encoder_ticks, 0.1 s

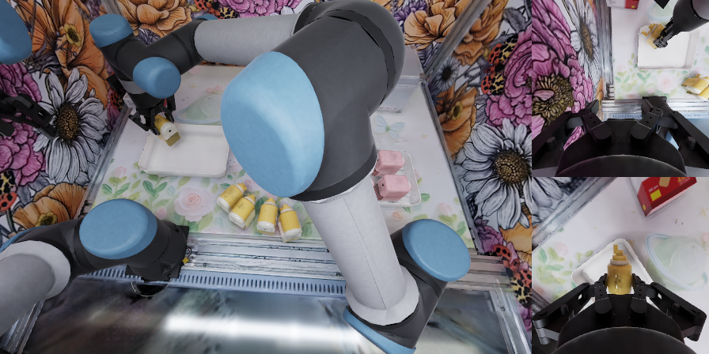R joints -129 -51 74 -113 -90 -3, 346 350 107, 0 1 -100, 82 -58 0, 45. L joints -160 -130 124 -84 -90 20, 160 503 290, 0 0 -100, -1 -100 0, 85. Camera -120 10 689, 47 3 -88, 7 -100 0
586,1464,2894,759,1025,2013,45,225,573,3463,1087,1023,2276,85

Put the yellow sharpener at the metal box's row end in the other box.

585,1469,2902,751,1025,2012,4,225,573,3463,1087,1023,2276,85
